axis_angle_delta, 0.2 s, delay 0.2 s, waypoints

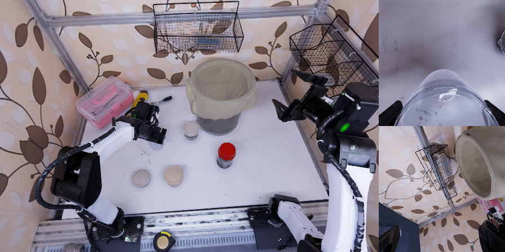R 273 -277 441, 92 35 -17, -29 33 -90, 92. L 361 165 93, 40 -15 -91, -36 -93 0, 92. Camera -129 20 871, 56 -2 -83, -6 -100 -2

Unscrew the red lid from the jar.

right position: 0.0 0.0 0.1; rotation: -0.29 0.47 0.83 0.7; gripper: 9.3
left position: -3.0 0.2 6.0; rotation: -0.50 -0.86 -0.07 2.0; gripper: 9.3
